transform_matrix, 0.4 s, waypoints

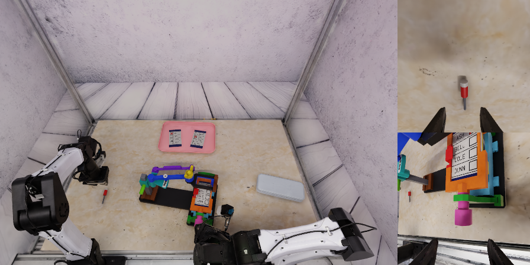R 88 -86 135, 60 39 -70, -14 -81 -57, 55. L 303 358 72, 3 2 -100, 3 -100 -2, 37. Camera -133 -67 892, 66 0 -75, 0 -100 0
right matrix: 0.788 -0.137 0.600 0.088 -0.436 -0.812 0.388 -0.086 0.435 -0.567 -0.700 0.135; gripper: 0.055
left matrix: 0.999 0.025 0.030 0.303 0.025 -1.000 0.018 0.358 0.031 -0.017 -0.999 0.072; gripper: 0.037

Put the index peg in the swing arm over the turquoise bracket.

right matrix: 0.789 -0.136 0.600 0.088 -0.434 -0.813 0.387 -0.087 0.435 -0.566 -0.700 0.134; gripper: 0.056
left matrix: 0.999 0.044 -0.015 0.296 0.044 -0.999 0.009 0.359 -0.014 -0.010 -1.000 0.049
